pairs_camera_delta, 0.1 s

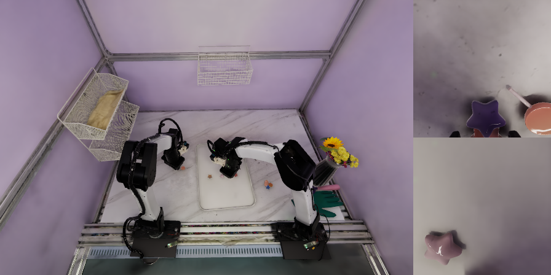R 117 188 913, 2 62 79, 60 -64 49, 20. L -165 154 949, 1 61 80, 84 43 -34, 30. Camera 861, -1 -61 -79

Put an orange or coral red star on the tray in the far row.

R: position x=+1 y=+3 z=+2 rotation rx=+0.3 ry=+0.0 rz=+0.1 grip=-4 | L: position x=+0 y=+6 z=+2 rotation rx=-1.0 ry=-0.3 rz=+0.2 grip=-1
